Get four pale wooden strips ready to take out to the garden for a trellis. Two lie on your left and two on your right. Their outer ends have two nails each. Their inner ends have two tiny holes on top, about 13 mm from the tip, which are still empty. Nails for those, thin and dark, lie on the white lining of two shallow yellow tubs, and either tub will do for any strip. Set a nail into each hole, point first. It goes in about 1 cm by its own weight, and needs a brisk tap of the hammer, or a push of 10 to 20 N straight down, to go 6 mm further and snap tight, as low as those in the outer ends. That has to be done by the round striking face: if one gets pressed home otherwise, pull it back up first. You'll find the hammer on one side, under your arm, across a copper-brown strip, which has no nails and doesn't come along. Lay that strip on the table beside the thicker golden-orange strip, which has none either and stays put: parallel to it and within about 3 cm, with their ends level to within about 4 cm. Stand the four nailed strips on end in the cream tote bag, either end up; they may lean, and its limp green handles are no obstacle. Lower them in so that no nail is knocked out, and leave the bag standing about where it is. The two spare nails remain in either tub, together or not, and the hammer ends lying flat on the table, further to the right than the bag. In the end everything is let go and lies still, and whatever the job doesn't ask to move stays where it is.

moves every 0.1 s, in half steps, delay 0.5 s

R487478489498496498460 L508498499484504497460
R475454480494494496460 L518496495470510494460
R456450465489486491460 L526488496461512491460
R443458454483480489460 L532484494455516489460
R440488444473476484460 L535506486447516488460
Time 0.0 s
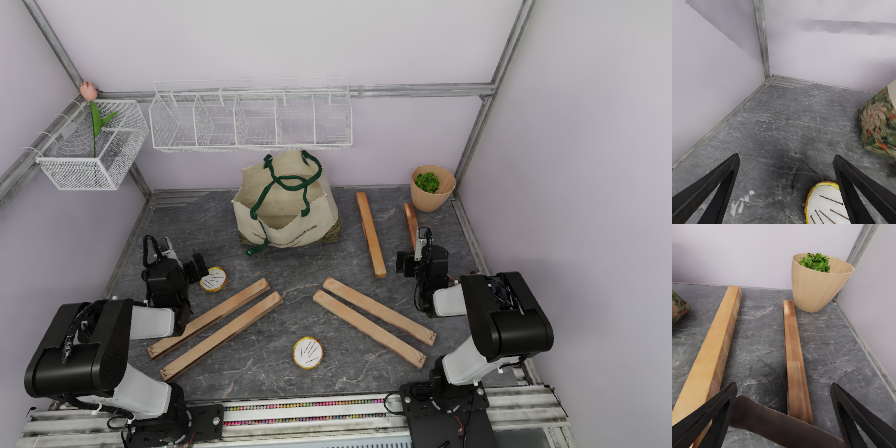C551 R566693384506545589599490498097 L391690371460534585590499543096

R440510436465474480479 L536526476439518486479
R443514434465474478494 L538534473437518486495
R443510434468472476500 L538530471439518486500
R443506434470472476500 L538530473439518488500
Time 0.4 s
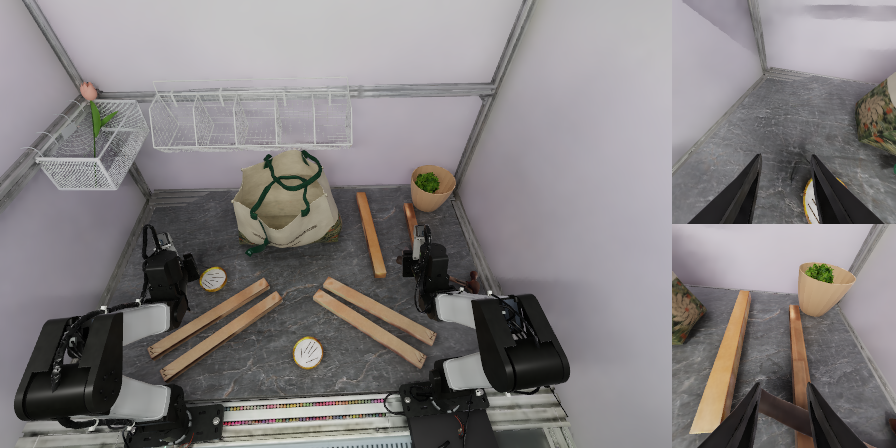C551 R562686381502546589599489503039 L393687371463544582591502541039

R444504434470474476500 L538538469437518488500
R444504434469474478500 L538540467437520488500
R446504434471474478500 L537538464439520488500
R448504434471476478500 L532532466447518490500
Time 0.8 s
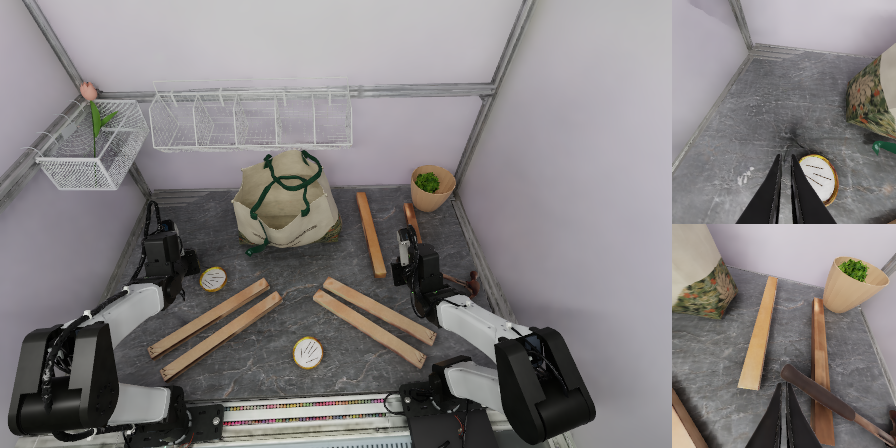C551 R550685372492557582597484520006 L398687370472565571594504533007

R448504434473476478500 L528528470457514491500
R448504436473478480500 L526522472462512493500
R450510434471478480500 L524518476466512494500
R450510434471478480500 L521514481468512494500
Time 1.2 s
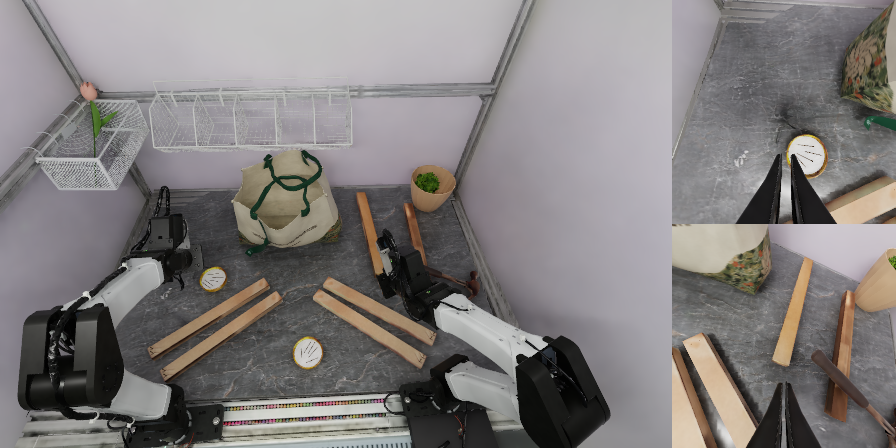C551 R539686363485569571590479539006 L402690368482583553597506524007

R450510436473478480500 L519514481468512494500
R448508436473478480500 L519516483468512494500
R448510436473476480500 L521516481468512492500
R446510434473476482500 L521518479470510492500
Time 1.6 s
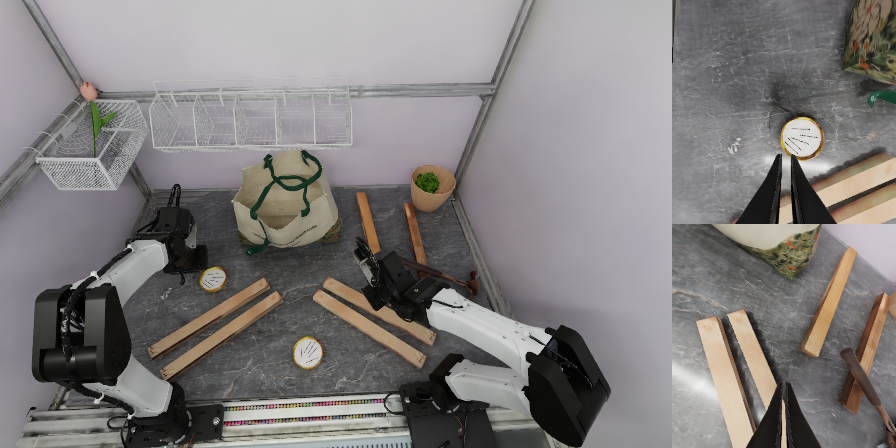C551 R528686353481579558579477557006 L406693365488593536598506517007

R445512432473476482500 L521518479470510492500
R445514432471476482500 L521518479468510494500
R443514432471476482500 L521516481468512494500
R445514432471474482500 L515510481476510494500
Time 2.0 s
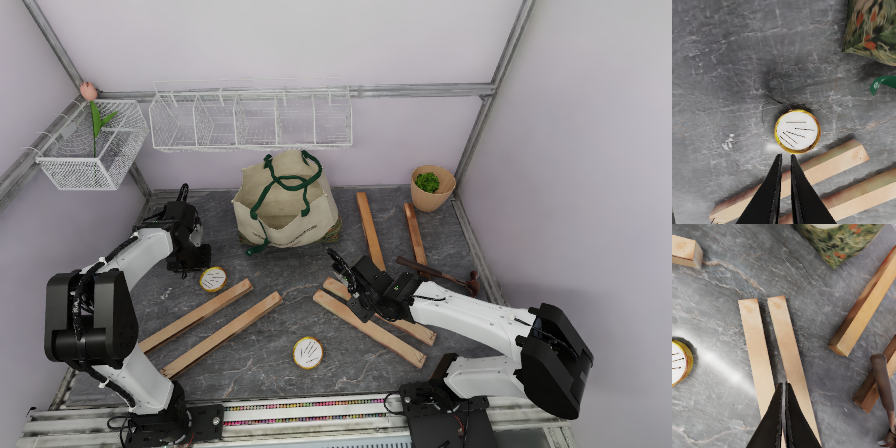C551 R518688344482588545567478571006 L408695365492597523599506512007

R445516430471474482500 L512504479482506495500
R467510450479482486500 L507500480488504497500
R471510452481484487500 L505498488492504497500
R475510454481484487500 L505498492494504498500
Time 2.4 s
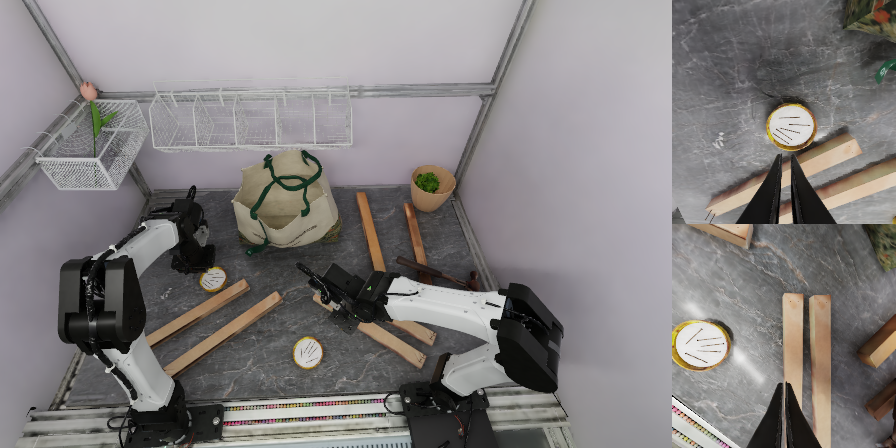C551 R507690335485594531554482582006 L410698364495599512600504508007

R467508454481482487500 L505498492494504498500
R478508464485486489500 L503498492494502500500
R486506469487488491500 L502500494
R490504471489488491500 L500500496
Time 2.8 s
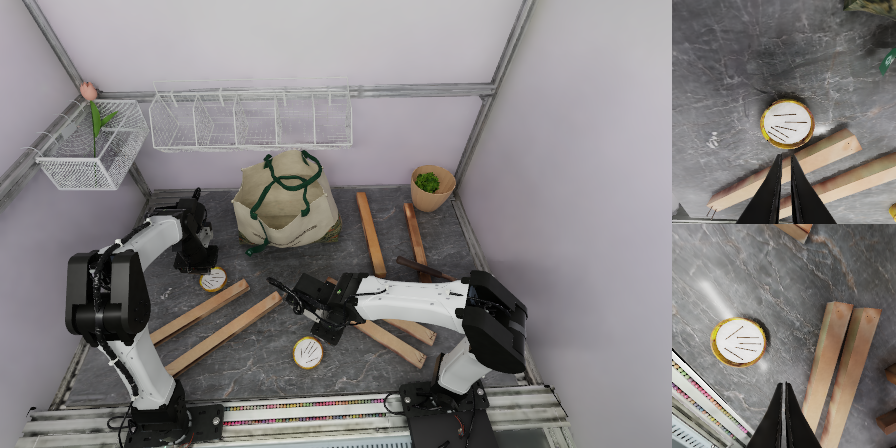C551 R498693327488598518542488590006 L411699363497600506600503506007

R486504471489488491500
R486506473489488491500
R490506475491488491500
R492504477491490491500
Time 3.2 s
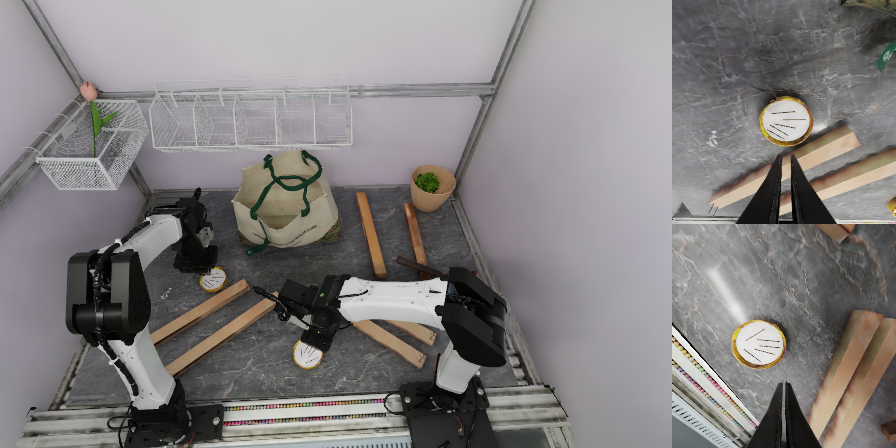C551 R493695322491599511536493593006 L411699362498600504600502505007

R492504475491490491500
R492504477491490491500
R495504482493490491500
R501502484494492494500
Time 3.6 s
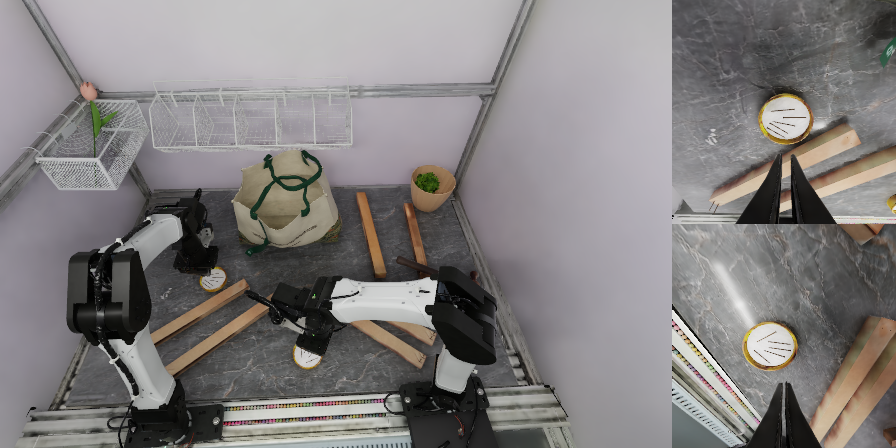C551 R490696320493600507533496594006 L412699362498600503600502504007

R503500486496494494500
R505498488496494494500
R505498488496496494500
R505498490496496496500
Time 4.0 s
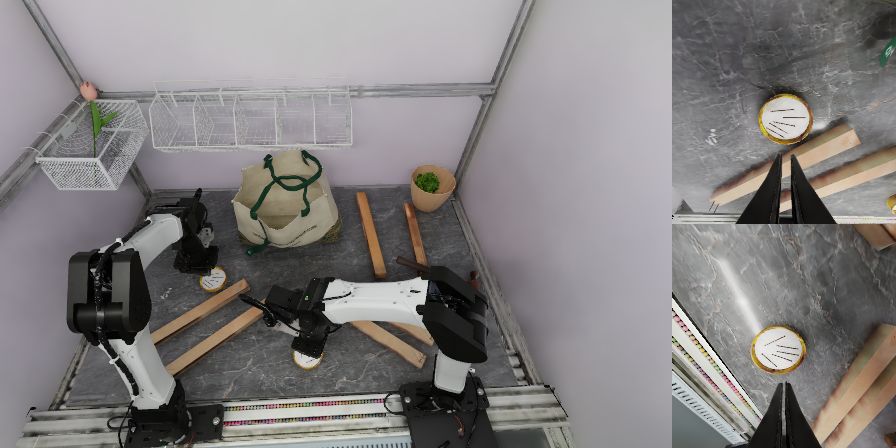C551 R488697318494600504530498595006 L412699362498600503600502504007

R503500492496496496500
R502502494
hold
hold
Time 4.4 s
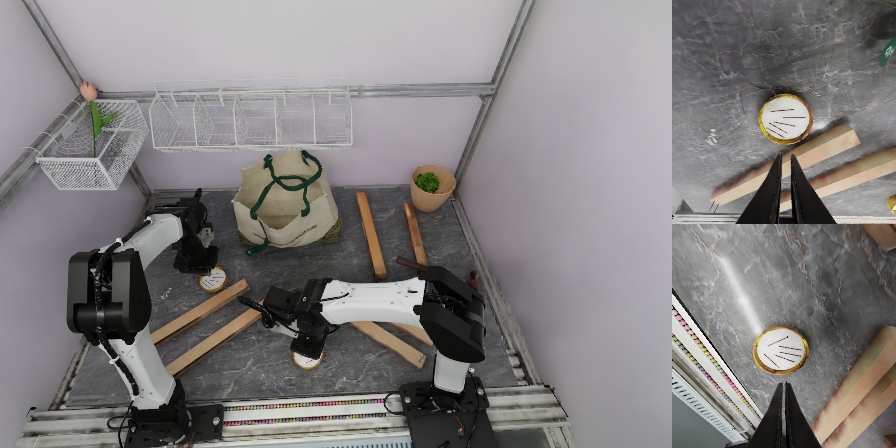C551 R487697317495600503529498596006 L412699362498600503600502504007

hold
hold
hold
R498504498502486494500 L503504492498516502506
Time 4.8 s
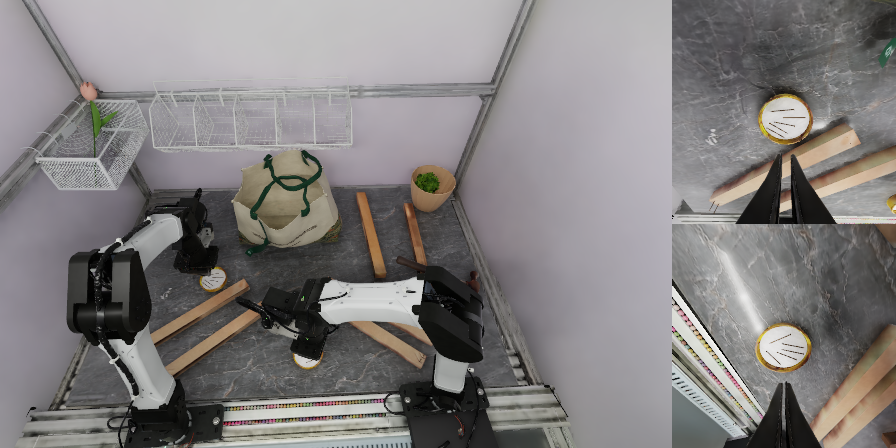C551 R488697316496600502527499596006 L412699362498600503600502504007

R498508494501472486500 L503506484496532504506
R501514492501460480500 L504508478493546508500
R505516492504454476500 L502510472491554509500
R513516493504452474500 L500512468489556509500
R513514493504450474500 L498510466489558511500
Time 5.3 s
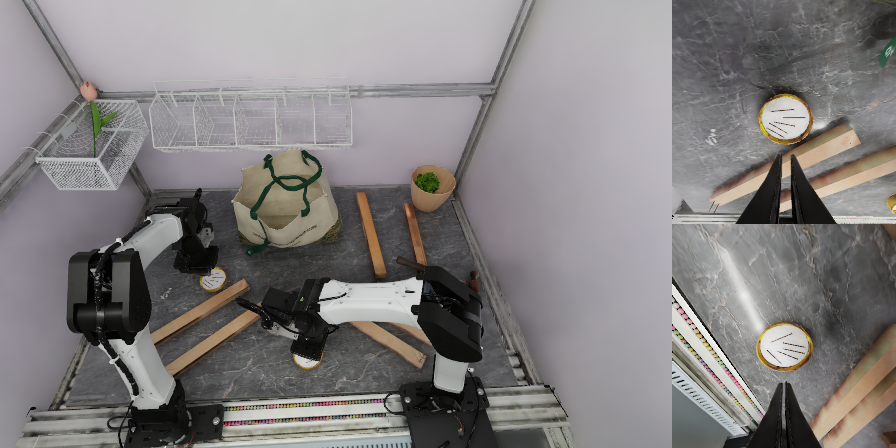C551 R488697316497600501526499596006 L412699362498600503600502504008

R514512497504458478500 L496508468489558511500
R516510499503464480500 L496508468489560511500
R516508501503470482500 L496506472489560511500
R512506501503472482500 L496506472489560511500
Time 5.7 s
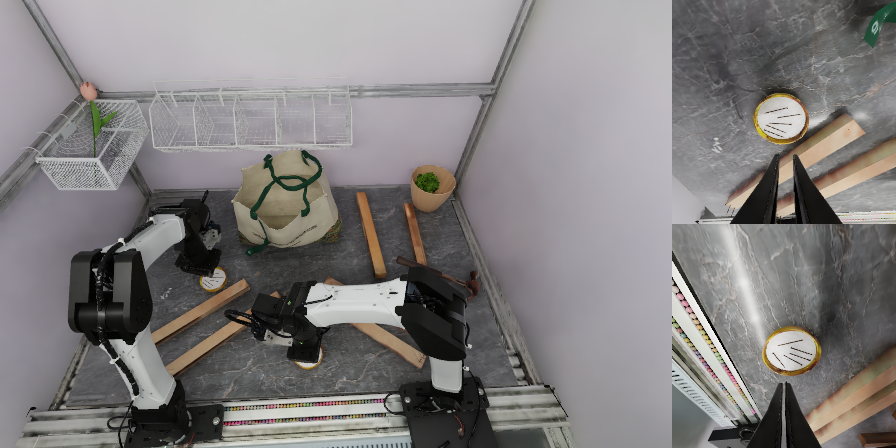C551 R485699314504600501508499600006 L412699361496600502599504484012

R512508501505472482500 L496504476489560511500
R512508501505474482500 L494506475489560511500
R516508501503474482500 L493506479489560511500
R514508501503474482500 L493508481487560511500
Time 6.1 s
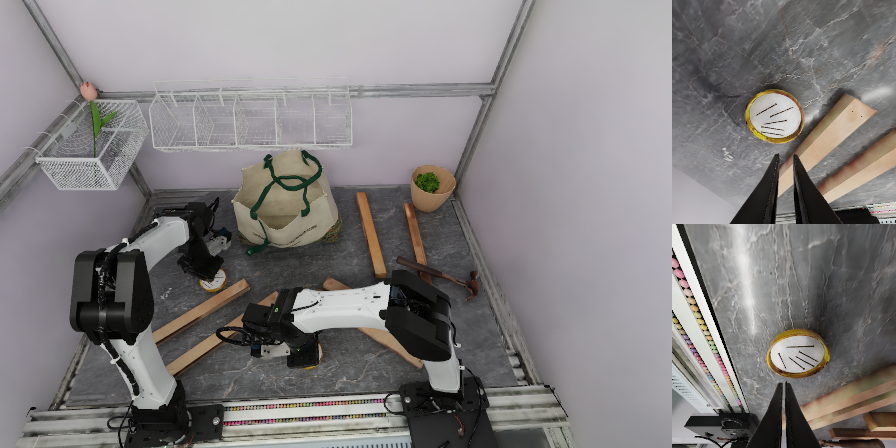C551 R485701312513599503487499599006 L412701359492600500590507458012

R514512501503478484500 L495508488489560511500
R514518501503480486500 L495510490487560511500
R514522501503482486500 L494512494487560513500
R514524503503484486500 L492514497487558513500
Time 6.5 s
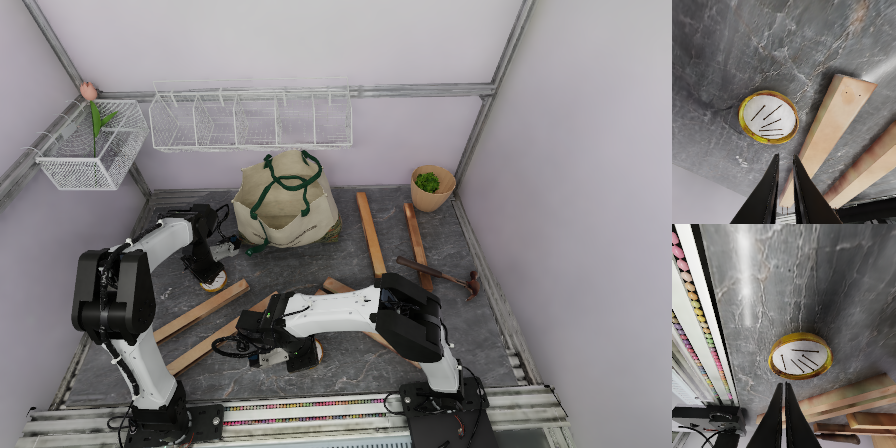C551 R484702311518598506474499597006 L412702358488599500575509434012

R514518503503488490500 L494514504489558511500
R512512505503492492500 L493512510489558511500
R510504505504496496500 L493508516491560511500
R510504505 L493508520491560511500
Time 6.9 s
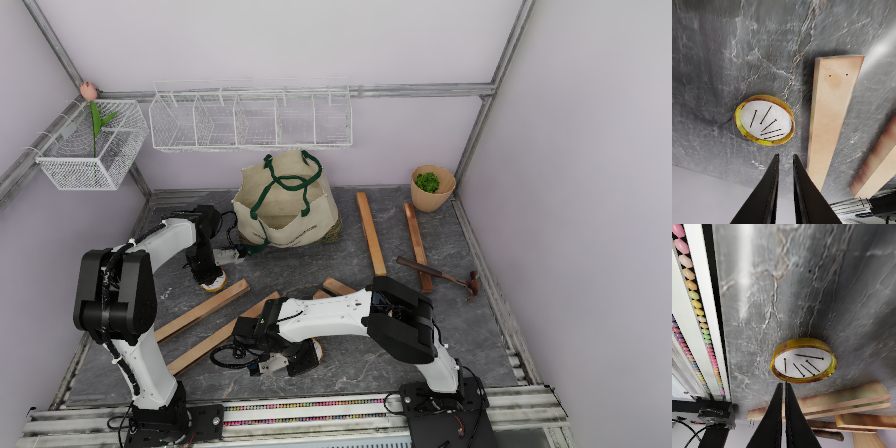C551 R484704310522597508464500593006 L411702358483599500553509416012

R510504505 L492506524491560509500
R510504505 L492506524491558509500
R510504503 L495504518493544508500
R510504503 L495508510493532508500
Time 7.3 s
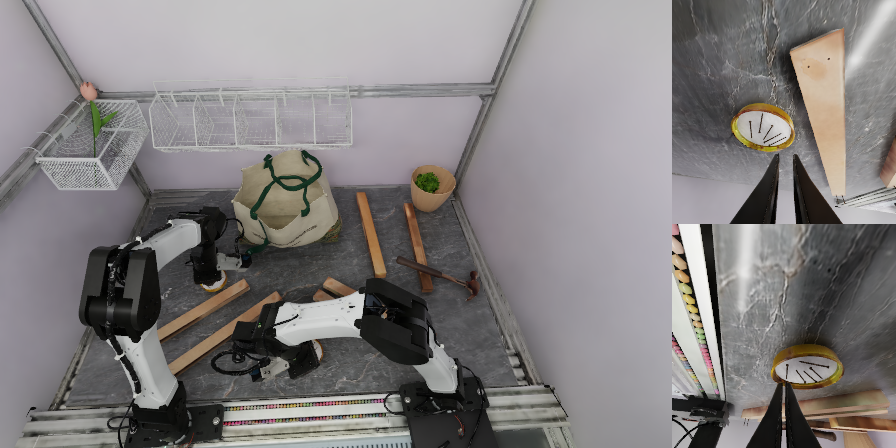C551 R485706310525596509459502591006 L411703360479598500527506404012

R508504501 L498512506496524506500
R504502500 L498516506496520504500
L496520506496518504500
L496520504496516504500
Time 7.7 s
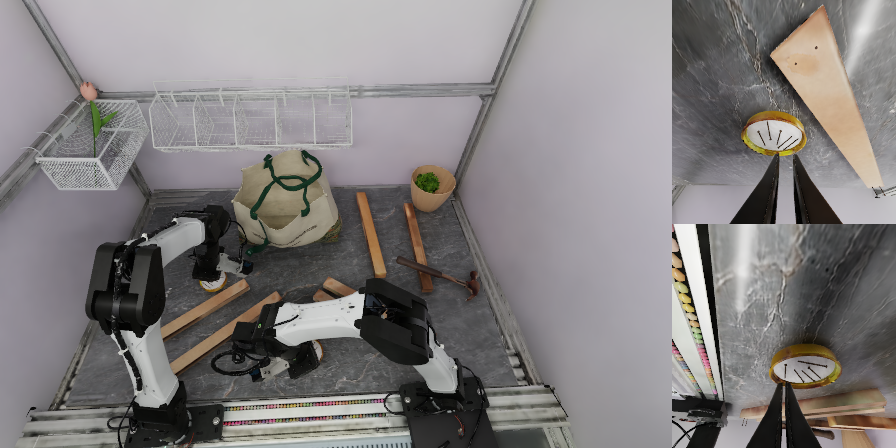C551 R485706310525596511458501591006 L410704364475597503501503400012

L496516500496512504500
L496510496496508502500
L497506492496504502500
L497506490
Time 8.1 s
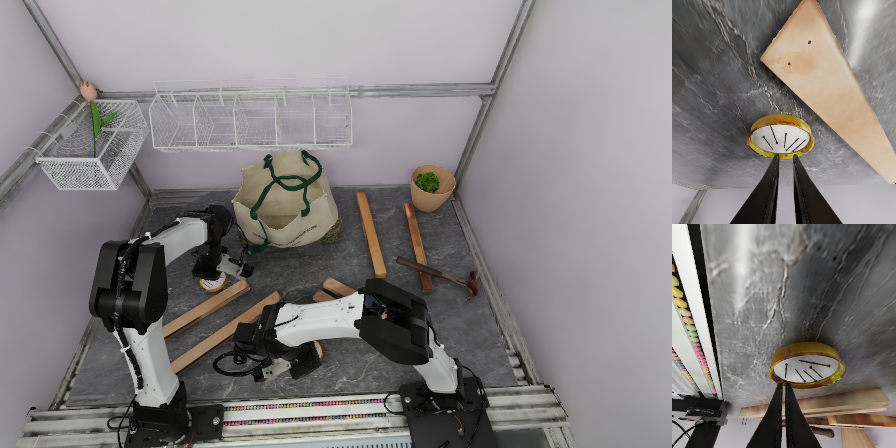C551 R486707310526596512458500591006 L410706366474596505488502401012

L497506490
L499506490
L499506490
L499506490
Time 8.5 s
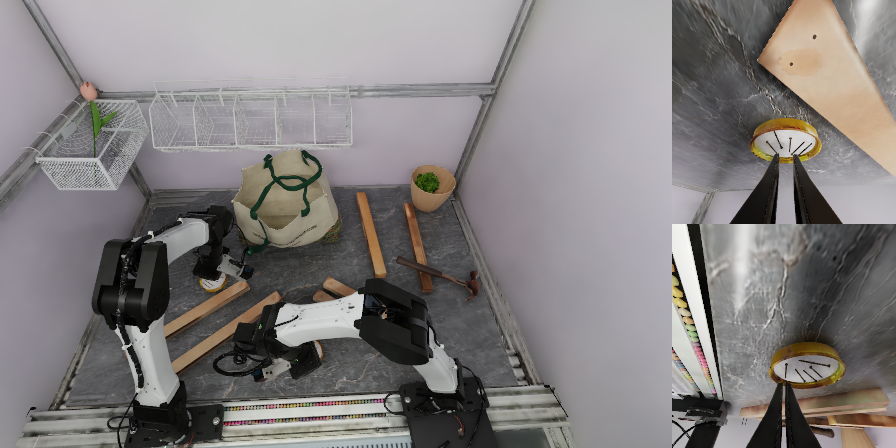C551 R486707310526596512458500591006 L410707368474596506484502401012

L499506490
L499506492
L498504494
L500502496
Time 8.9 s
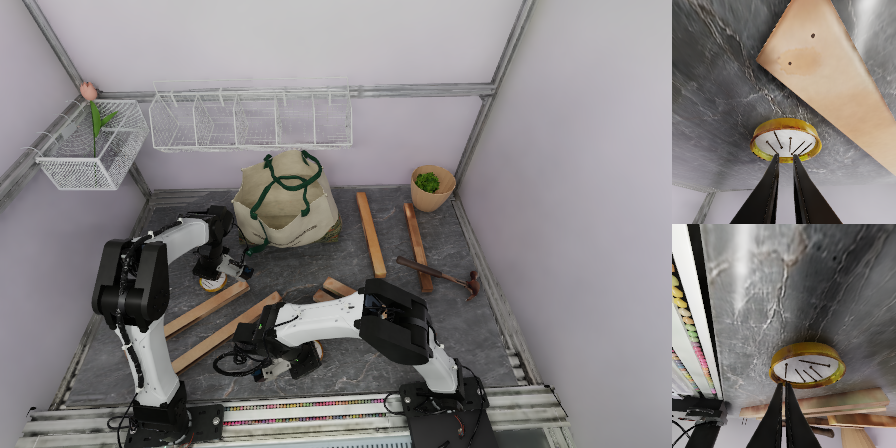C551 R486707310526596512458500591006 L410707368473596506483502401012

hold
hold
R502506500 L496506498
R504512502 L494508498
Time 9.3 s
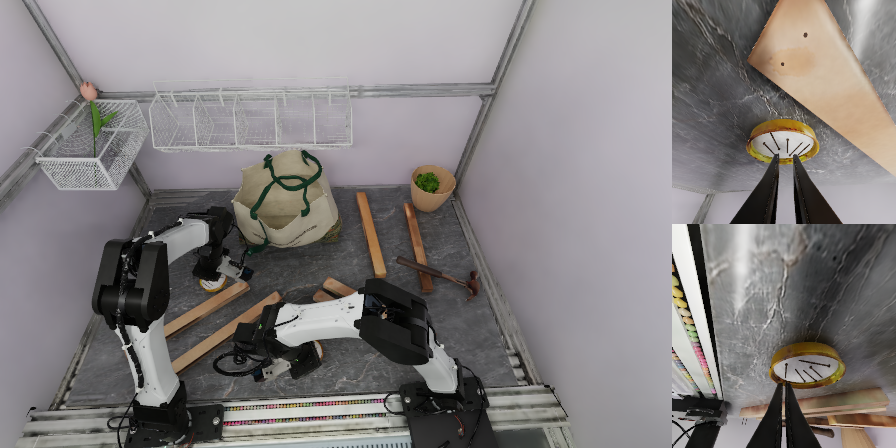C551 R486707310526596512458500591006 L409708367473596505483501402012

R506516504 L492512499
R504518504 L490512503
R500514506 L491508507
R498514506 L491510507
R498514506 L493510510
R498512504 L493510508
R500510504 L493506510
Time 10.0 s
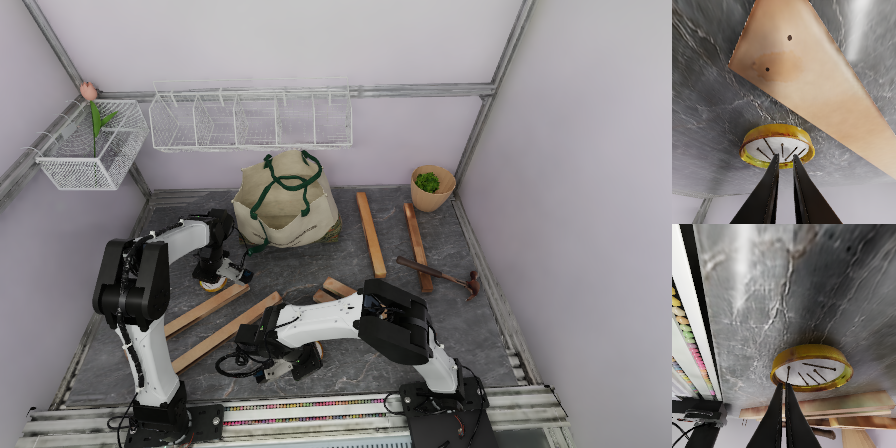C551 R487708310527596511458501591006 L409709366473596503482498402012

R498508504 L493502510
R500506506 L493498510
R500506504 L493498508
R502504504 L493498508
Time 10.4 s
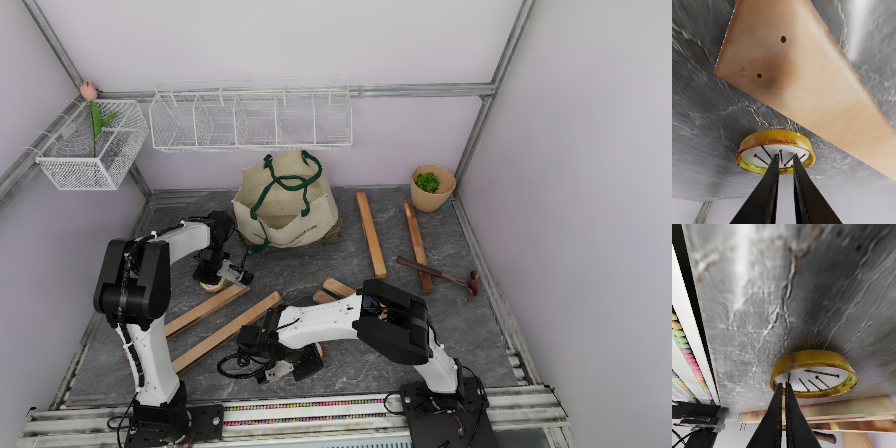C551 R487710310526596512458501591006 L409711365473596503481498402012

R500504502 L493498508
L496498506
L498498504
hold
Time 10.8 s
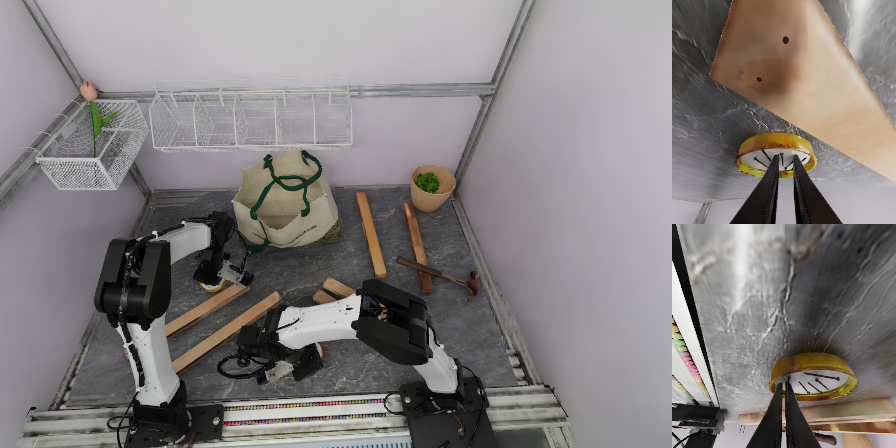C551 R487710310526596512458500591006 L409711366473596503481498402012

hold
hold
R500500502 L500506502
R500500504 L498514502
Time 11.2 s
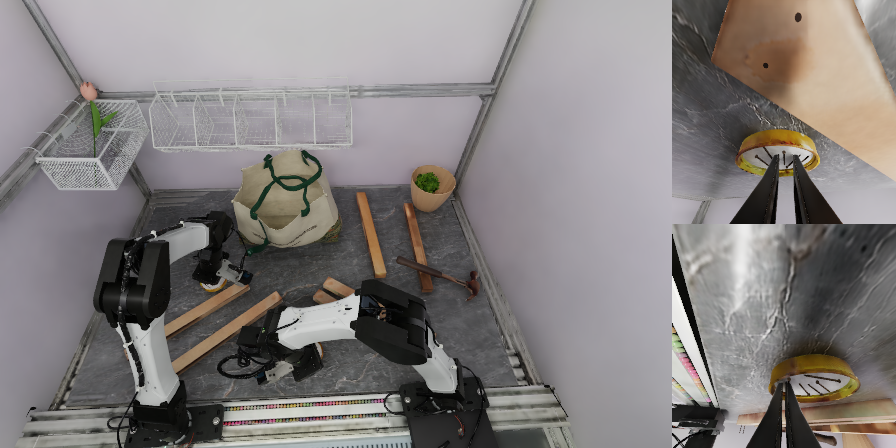C551 R487711310526596512458501591006 L408711366473596504482499402012

R500498504 L498514502
R500498504 L498512500
L498512498500500500495
R500496502 L498512498500500500495
R498494500 L500514496
R498494500 L500514494
R498494500 L500512494498500500495
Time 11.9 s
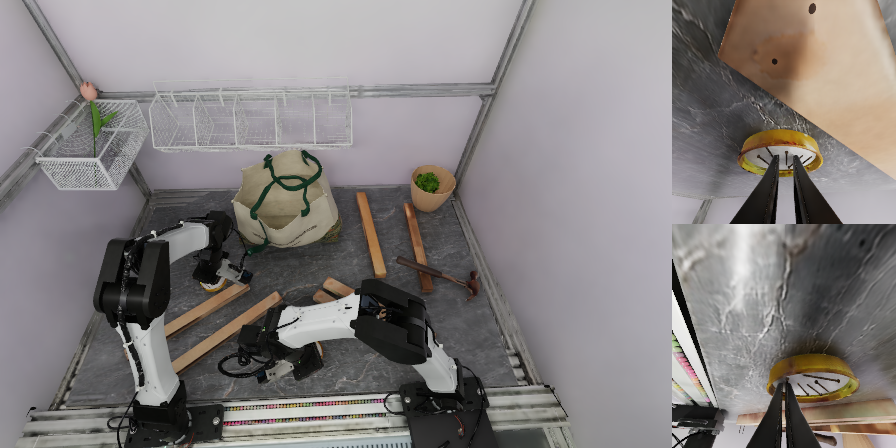C551 R487711311526596511458501591006 L408712367473596505482500402012

R498494500 L500512494496500500495
R498494500 L501512492
R498496500 L501512492
R498496502 L501512492
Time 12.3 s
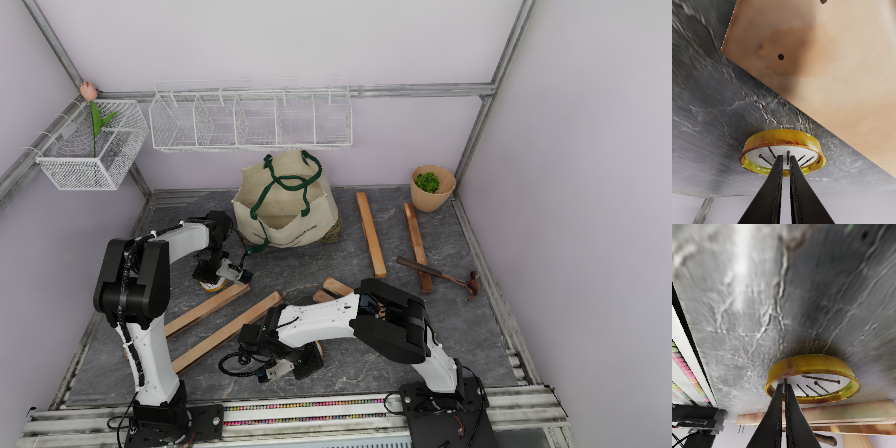C551 R487711311527596511458501591005 L408712368473596506482501402006

R498496502 L501504492
R498496500 L501496492
R498496500 L501490492
R498496500 L501484492
R500496502 L501478492
R498496502 L501474492
R498496500 L502468494
R498496500 L502468500
L504470504
L504474504
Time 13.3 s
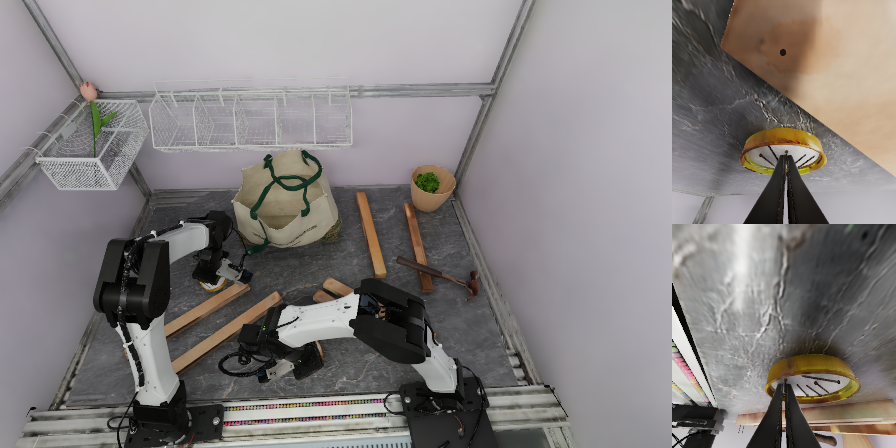C551 R487711311527596511458501591005 L408712368472596506482501402000

L504474504
L504474506
L504474506
L504476506
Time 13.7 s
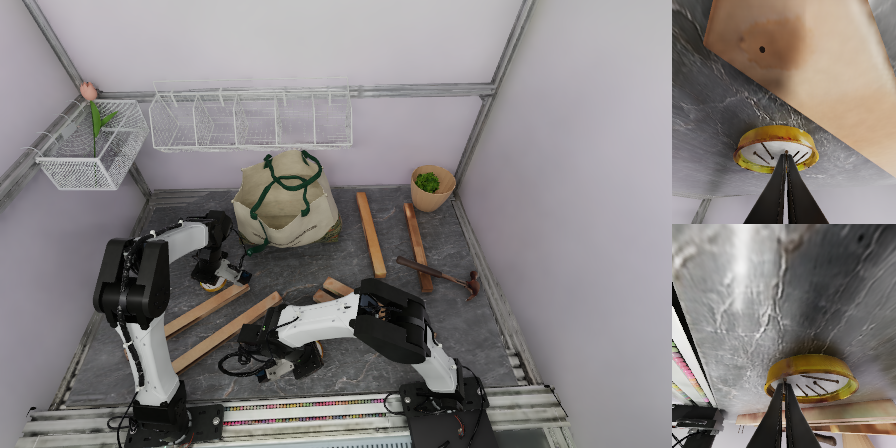C551 R487711311526596511458501591005 L407711366472596504482499402000

L504482502
L502486500
L502488502
L502492502
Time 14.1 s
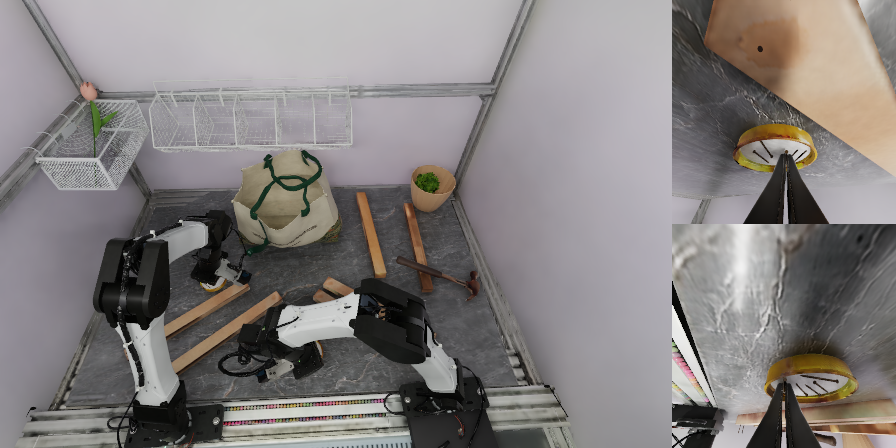C551 R487711311526596511458501591005 L407710366472596503482498402000

L502498502
hold
hold
hold
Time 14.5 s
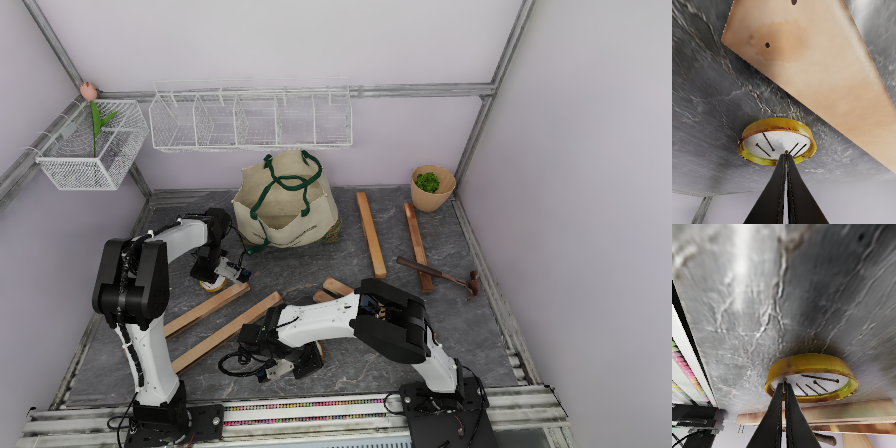C551 R487711311527596511458501591005 L407708366472596504482498402000

R500508500
R500518498
R500518498
R502516498
R504516498
R506516498
R506516498
R506516498
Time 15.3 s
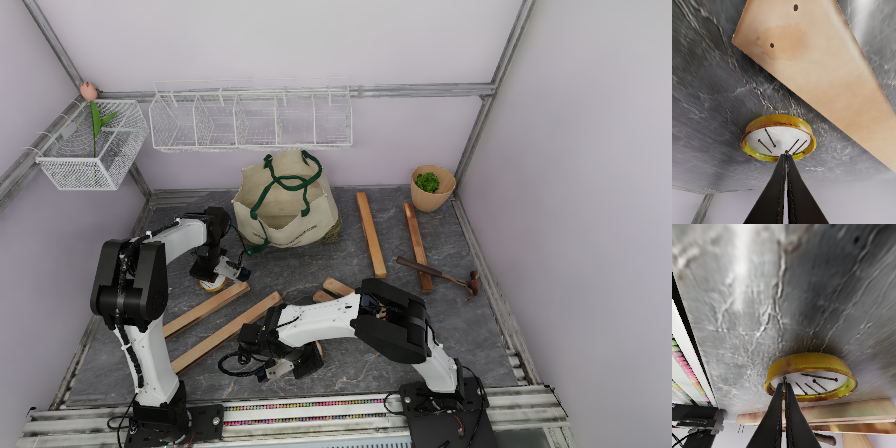C551 R487711311526596511458501591005 L408707367472596504482499402000

R506516498498500496494
R506514498498500496494
R506514498
R504512498
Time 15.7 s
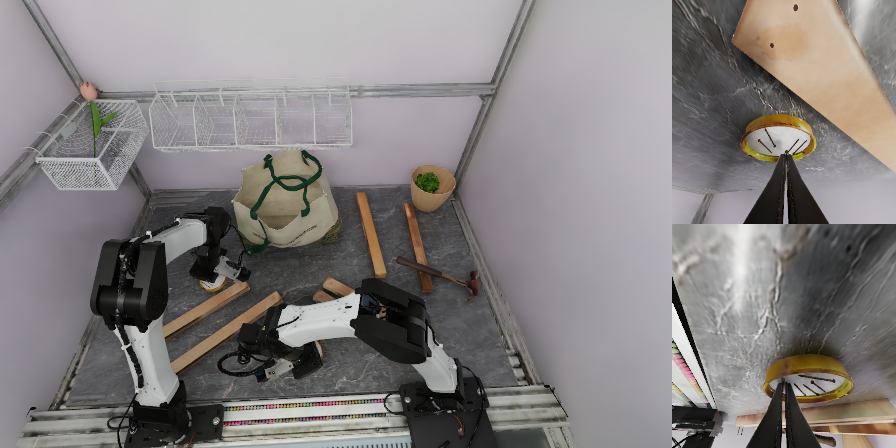C551 R486711311525596512458500591005 L408707367472596504482499402000

R504512498
R504490498
R504466498
R504466498
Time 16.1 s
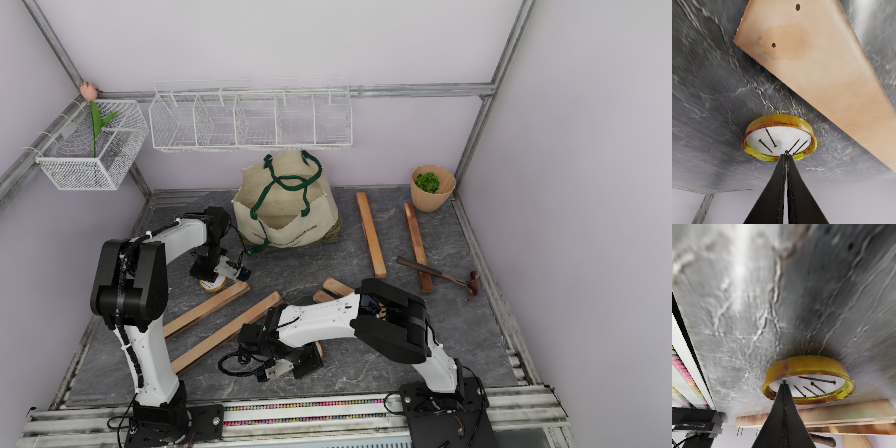C551 R486711311525596512458500591000 L408707367472596505482500402000

R502468498
R498472500
R496474502
R492476501
R492476501
R492478501
R496484500
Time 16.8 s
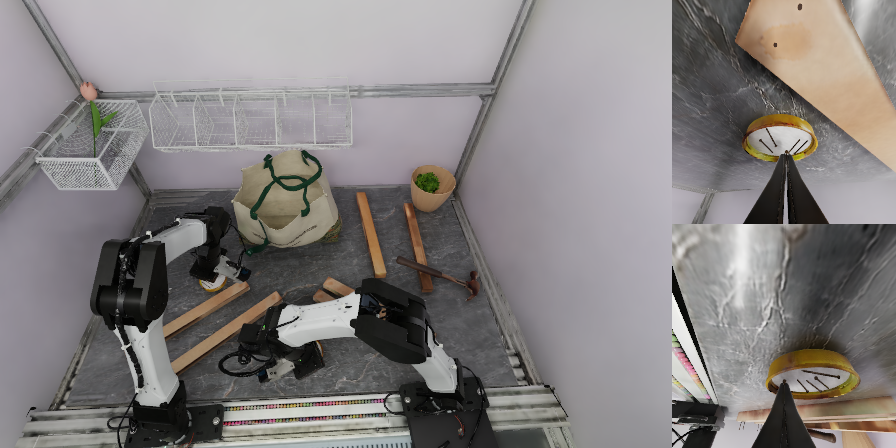C551 R488710311528595511458501591000 L408707367472596505482500402000

R498488500
R498490500
R496492500
R496494500
